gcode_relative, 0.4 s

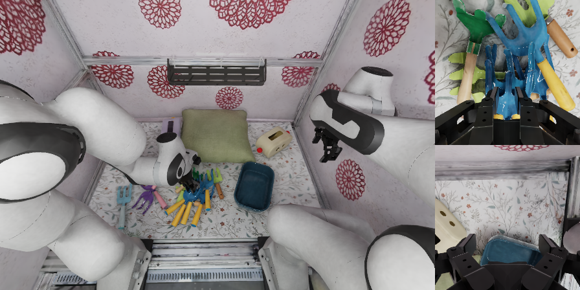R 297 -441 302, 0 1 -100, -100 4 0, 85. L 258 72 75, -10 -15 -98, -47 -86 18, 23. Camera -129 -35 868, 63 -2 -78, -2 -100 1

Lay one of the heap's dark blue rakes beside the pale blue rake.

T2 G91 G1 X0.2 Y0.3 Z0.0 A0.0 B0.1 C0.1 S23.1
